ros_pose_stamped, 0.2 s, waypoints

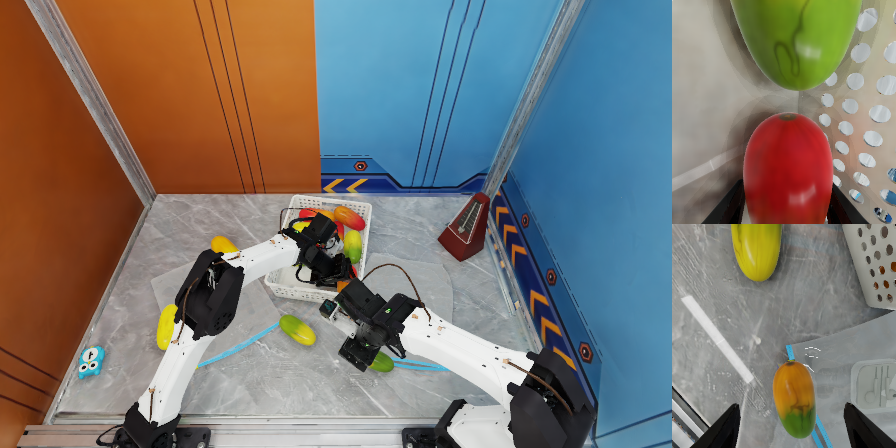R 188 -115 101, 22 18 -96, 84 -54 9, 75. L 391 -89 32, 0 -59 -81, -12 -80 58, 58. Camera -136 -58 890, 65 -1 -76, 0 -100 1
right_pose: {position: {x: 0.1879, y: -0.1154, z: 0.1014}, orientation: {x: -0.864, y: -0.481, z: -0.144, w: 0.026}}
right_gripper: {position: 0.0754}
left_pose: {position: {x: 0.3910, y: -0.0892, z: 0.0320}, orientation: {x: 0.949, y: -0.054, z: 0.020, w: 0.309}}
left_gripper: {position: 0.0580}

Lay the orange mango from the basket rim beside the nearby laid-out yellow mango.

right_pose: {position: {x: 0.1879, y: -0.1153, z: 0.1013}, orientation: {x: -0.865, y: -0.480, z: -0.148, w: 0.023}}
right_gripper: {position: 0.0763}
left_pose: {position: {x: 0.3945, y: -0.0914, z: 0.0312}, orientation: {x: 0.947, y: -0.055, z: 0.024, w: 0.315}}
left_gripper: {position: 0.0404}
